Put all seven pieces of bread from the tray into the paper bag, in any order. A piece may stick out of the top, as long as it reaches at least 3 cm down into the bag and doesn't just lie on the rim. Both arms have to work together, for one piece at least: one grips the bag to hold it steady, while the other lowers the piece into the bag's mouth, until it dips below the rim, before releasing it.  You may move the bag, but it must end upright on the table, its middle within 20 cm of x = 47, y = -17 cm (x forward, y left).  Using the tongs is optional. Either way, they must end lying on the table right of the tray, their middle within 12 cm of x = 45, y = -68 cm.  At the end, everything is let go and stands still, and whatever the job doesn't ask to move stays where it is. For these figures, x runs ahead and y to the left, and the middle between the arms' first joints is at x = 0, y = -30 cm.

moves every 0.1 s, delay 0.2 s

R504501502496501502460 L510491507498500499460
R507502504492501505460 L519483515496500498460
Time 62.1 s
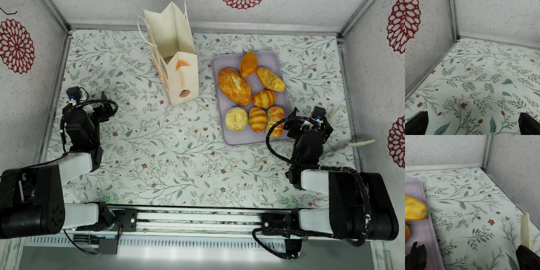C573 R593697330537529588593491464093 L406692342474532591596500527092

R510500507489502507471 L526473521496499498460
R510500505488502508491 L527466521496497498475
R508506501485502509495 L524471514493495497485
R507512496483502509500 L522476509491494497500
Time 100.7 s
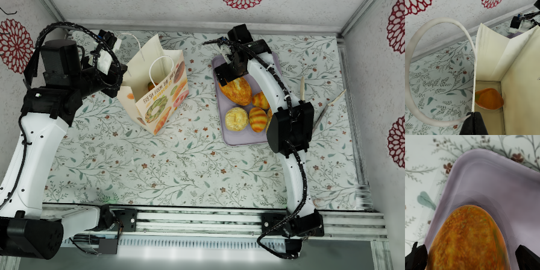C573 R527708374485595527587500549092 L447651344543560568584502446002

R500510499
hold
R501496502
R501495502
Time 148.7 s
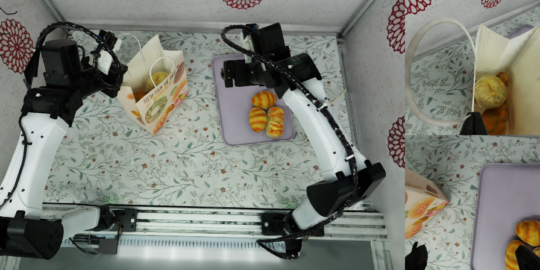C573 R529661346472584546596521519092 L447651344543560568584502446001

R540552487477512490500
R542555485475513490500
R538553484476511491500
R541553482475512491500
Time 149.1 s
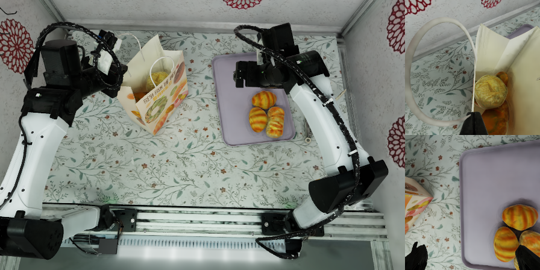C573 R539666345480590539598520505092 L447651344543560568584502446001

R541552480475513491500
R538549480476512491500
R540550478475512491500
R538548476475511491500
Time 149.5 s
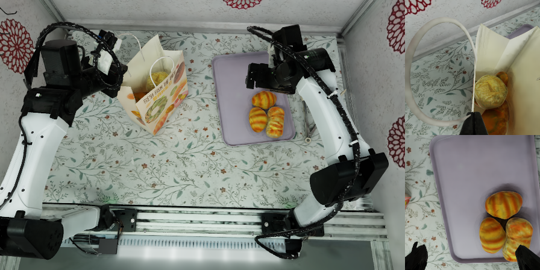C573 R550674344487595530598516490092 L447651344543560568584502446001

R537547475475511492500
R528540476478508493500
R524537476479507494500
R521535476480506494500
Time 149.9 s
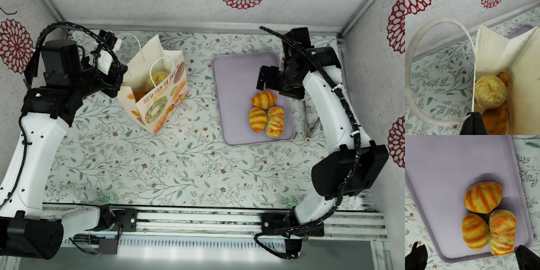C573 R558679343492597522597512479092 L447651344543560568584502446001

R521535476480505494500
R521535476480505494500
R519533476481504495500
R517532476481504495500
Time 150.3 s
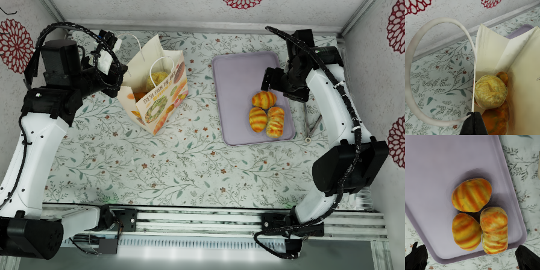C573 R562682342495598517596510472092 L447651344543560568584502446001

R516531476482503495500
R516531476481503495500
R516530476481503496500
R513529477482503496500
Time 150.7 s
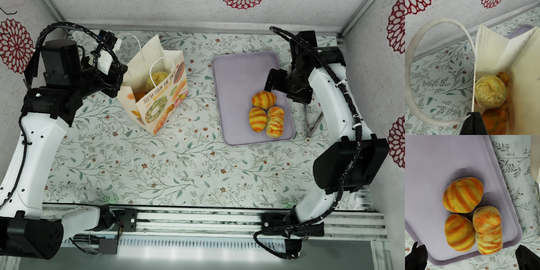C573 R566685341497599513595507468092 L447651344543560568584502446001

R511526478484502496500
R508523478485501496500
R507523478485500496500
R507523478485500497500
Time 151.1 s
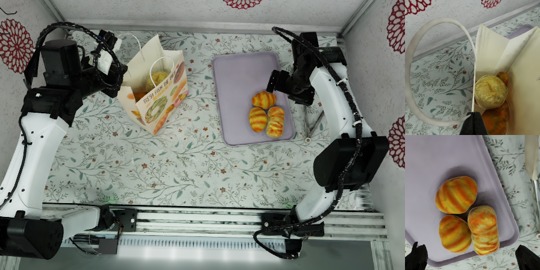C573 R568686341497599511594506466092 L447651344543560568584502446001

R507523478485500497500
R506520480486500497500
R505513484489500498500
R503505490494500499500
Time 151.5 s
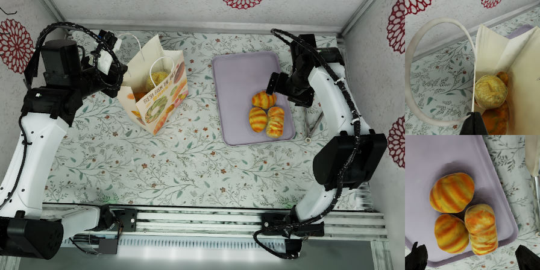C573 R568690338499600504594502465092 L447651344543560568584502446001

R501500494
R500499498
hold
hold
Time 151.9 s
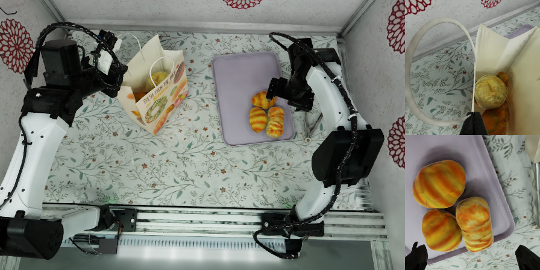C573 R569692336500600498594500465092 L447651344543560568584502446001

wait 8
R500514501501499500495
R501528501501499500495
R502537502501499500490
R501526507503499500490
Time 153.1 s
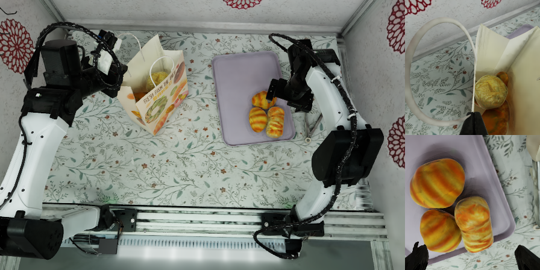C573 R569696334500600496594499465088 L447651344543560568584502446001

R500522512505499500490
R500522512504499500490
R501524508502499500493
R501523506
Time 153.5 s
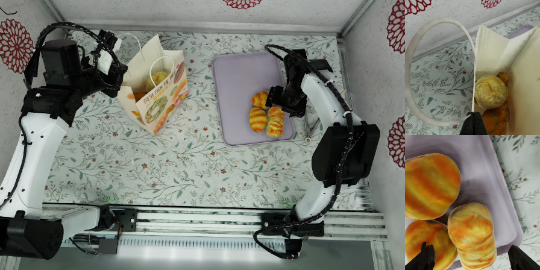C573 R569703334500600497594499465072 L447651344543560568584502446001

R501521506
R501519505
R501517505
R501517503
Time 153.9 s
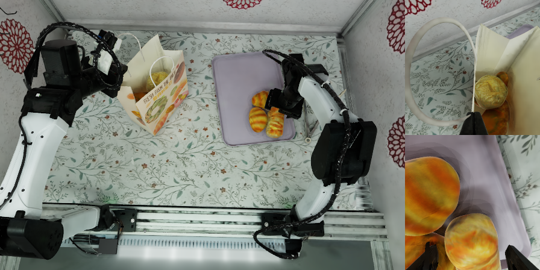C573 R569708335500600498594500465070 L447651344543560568584502446001

R501516503
R501516503
R501513503
R501511502
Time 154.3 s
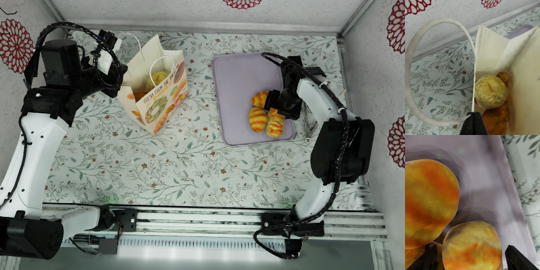C573 R569711335499600499594500465070 L447651344543560568584502446001

R501509501
R501508501
R501507501
R501507501
